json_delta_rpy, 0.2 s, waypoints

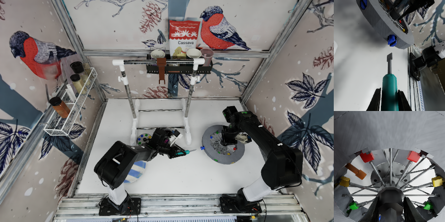R 299 -264 132, 2 0 -100, -99 16 -2, 32. L 244 -23 104, -8 -94 -34, -70 -19 69, 21. Camera -93 87 894, 63 -2 -77, -1 -100 1

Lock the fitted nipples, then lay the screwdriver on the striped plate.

{"right": {"position": {"x": -1.7, "y": 3.1, "z": -1.3}, "rotation": {"roll": 0.3, "pitch": 0.0, "yaw": 0.2}, "grip": 0.00}, "left": {"position": {"x": 0.7, "y": -10.1, "z": 0.8}, "rotation": {"roll": -1.0, "pitch": 2.1, "yaw": -1.6}, "grip": 0.00}}
